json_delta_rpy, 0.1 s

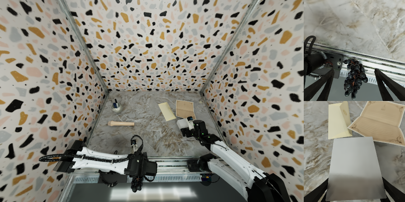R 246 -239 71, 61 15 -78, 19 -98 -4, 86. L 34 153 111, 30 13 -94, 22 -97 -6, 94. Camera -53 60 794, 64 -2 -77, -1 -100 1

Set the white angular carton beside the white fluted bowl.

{"right": {"position": {"x": 4.8, "y": 13.2, "z": 0.0}, "rotation": {"roll": -0.2, "pitch": 0.2, "yaw": 1.3}, "grip": 0.86}, "left": {"position": {"x": -13.5, "y": -3.9, "z": -0.3}, "rotation": {"roll": -0.7, "pitch": 0.6, "yaw": -3.6}}}
